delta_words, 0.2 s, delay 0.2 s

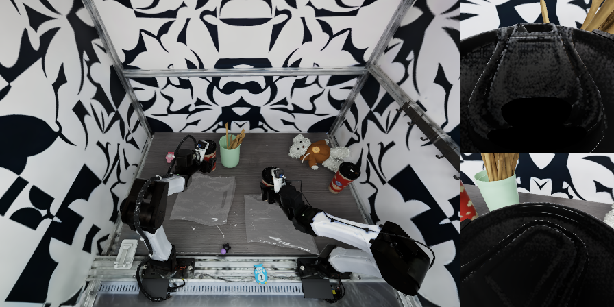R 175 749 436, -26 38 89, 96 0 28, 77. L -112 764 595, 48 37 79, 86 0 -52, 75. Camera 895, 0 78 62, 100 0 0

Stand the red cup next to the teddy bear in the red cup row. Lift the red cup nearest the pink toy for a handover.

R right 2 up 4 tipaway 0 close 2 L right 1 up 4 near 1 tipaway 0 close 2
